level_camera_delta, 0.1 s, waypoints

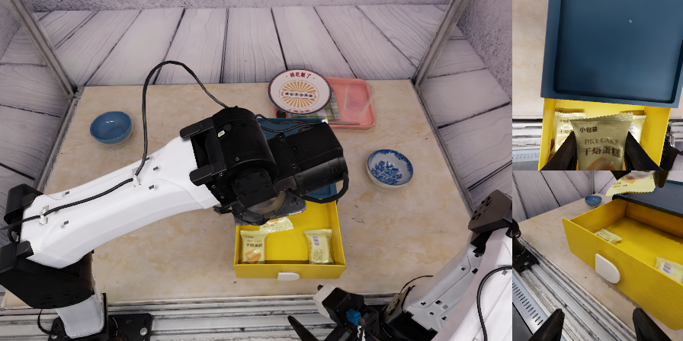R 86 551 118, -61 38 70, 75 -1 66, 62. L 26 480 271, 14 91 39, 96 -21 15, 39. Camera 747, 0 82 57, 100 0 0

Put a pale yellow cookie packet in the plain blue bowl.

R500499500501500500501 L474493515500503498497
